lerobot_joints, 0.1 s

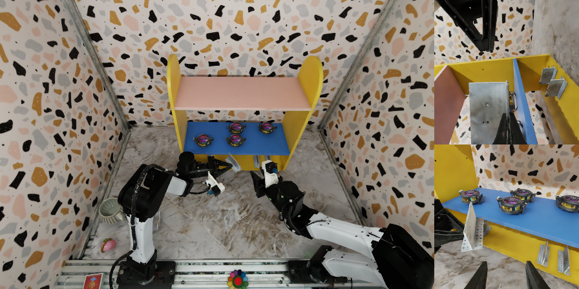R joints 39 69 22 37 15 3, 313 -103 198, 90 40 -17, 41 -91 -1, 41. L joints -23 114 48 64 58 96, 356 2 171, 17 -99 -1, 7 2 -100, 2. Camera -116 65 880, 64 -1 -77, -1 -100 1
{"right_j1.pos": 39.4, "right_j2.pos": 69.2, "right_j3.pos": 22.1, "right_j4.pos": 37.1, "right_j5.pos": 15.2, "right_j6.pos": 3.5, "right_grip.pos": 43, "left_j1.pos": -22.6, "left_j2.pos": 113.6, "left_j3.pos": 48.0, "left_j4.pos": 64.0, "left_j5.pos": 57.5, "left_j6.pos": 95.5, "left_grip.pos": 2}

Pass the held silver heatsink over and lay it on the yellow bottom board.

{"right_j1.pos": 40.6, "right_j2.pos": 69.5, "right_j3.pos": 19.0, "right_j4.pos": 42.6, "right_j5.pos": 11.4, "right_j6.pos": 1.8, "right_grip.pos": 42, "left_j1.pos": -23.2, "left_j2.pos": 117.1, "left_j3.pos": 51.4, "left_j4.pos": 64.7, "left_j5.pos": 59.2, "left_j6.pos": 92.5, "left_grip.pos": 0}
